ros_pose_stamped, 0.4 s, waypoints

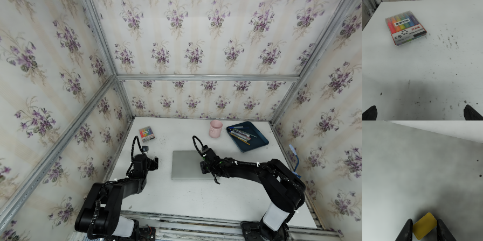R 333 -74 36, 52 18 -84, 25 -97 -5, 27. L 376 270 76, 86 0 -51, -4 -100 -7, 95. Camera -91 62 862, 70 0 -71, -3 -100 -3
right_pose: {position: {x: 0.3327, y: -0.0745, z: 0.0362}, orientation: {x: -0.952, y: -0.111, z: -0.280, w: 0.059}}
right_gripper: {position: 0.0269}
left_pose: {position: {x: 0.3757, y: 0.2698, z: 0.0761}, orientation: {x: -0.869, y: 0.032, z: -0.493, w: 0.020}}
left_gripper: {position: 0.0946}

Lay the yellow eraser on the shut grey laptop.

right_pose: {position: {x: 0.3319, y: -0.0755, z: 0.0340}, orientation: {x: -0.952, y: -0.109, z: -0.280, w: 0.057}}
right_gripper: {position: 0.0249}
left_pose: {position: {x: 0.3758, y: 0.2698, z: 0.0762}, orientation: {x: -0.869, y: 0.031, z: -0.494, w: 0.020}}
